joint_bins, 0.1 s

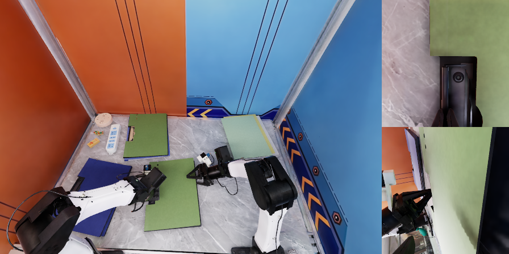R joints 16 113 53 -7 -65 30, 303 -62 50, -7 92 -39, -3 -40 -92, 55. L joints -43 94 47 -30 -16 -44, 253 133 18, 36 5 -93, 6 -100 -3, 6. Camera -56 -40 835, 65 -2 -76, -2 -100 1

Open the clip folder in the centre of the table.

128 128 129 127 128 127 151 128 128 128 128 128 128 0
